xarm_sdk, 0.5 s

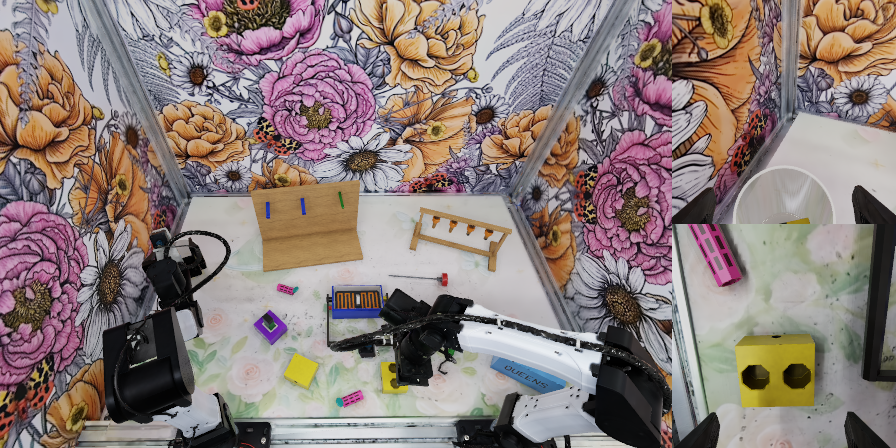R 132 -82 86, -1 19 -98, 100 -3 -2, 73. L 393 465 172, 91 38 -14, 39 -92 0, 81. Camera -134 67 880, 65 -1 -76, -1 -100 0
right.set_servo_cartesian([131.5, -82.4, 85.6, -179.0, -11.0, 88.1])
right.set_gripper_position(669)
left.set_servo_cartesian([393.0, 464.9, 172.3, 179.1, -82.0, 23.5])
left.set_gripper_position(737)

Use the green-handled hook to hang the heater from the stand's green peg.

right.set_servo_cartesian([142.0, -115.8, 88.5, -172.7, -4.7, 64.1])
right.set_gripper_position(458)
left.set_servo_cartesian([393.0, 465.0, 172.3, 179.3, -81.9, 23.5])
left.set_gripper_position(736)
